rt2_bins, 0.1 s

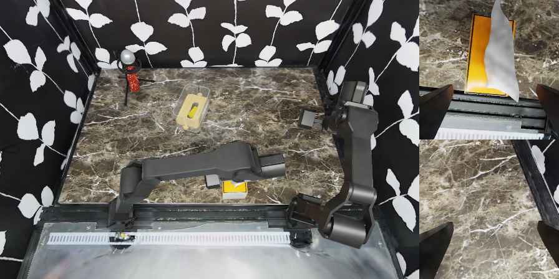R 266 -386 199, 48 -14 -87, -29 -96 0, 86. L 100 -87 183, 31 -6 -95, 14 -98 11, 85. Camera -152 -13 859, 49 1 -87, 0 -100 -1

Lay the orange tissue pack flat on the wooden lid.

0 128 128 128 128 128 128 0 123 128 128 129 127 124 1
